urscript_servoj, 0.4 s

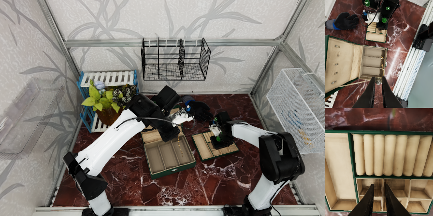R joints 12 102 60 -39 -1 -5, 330 -237 22, 16 5 -99, 28 -96 0, 24. L joints -46 99 114 -81 11 18, 244 9 289, 15 -43 -89, -92 -39 3, 14. Camera -123 56 885, 64 0 -77, -1 -100 -1
servoj([0.2029, 1.7796, 1.0437, -0.6740, -0.0139, -0.0888]) # right
rq_move(188) # right
servoj([-0.8046, 1.7221, 1.9904, -1.4050, 0.1879, 0.3168]) # left
rq_move(216) # left

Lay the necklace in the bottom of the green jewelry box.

rq_move(185) # right
servoj([-0.6761, 1.6813, 1.7948, -1.2574, 0.2917, 0.5435]) # left
rq_move(255) # left
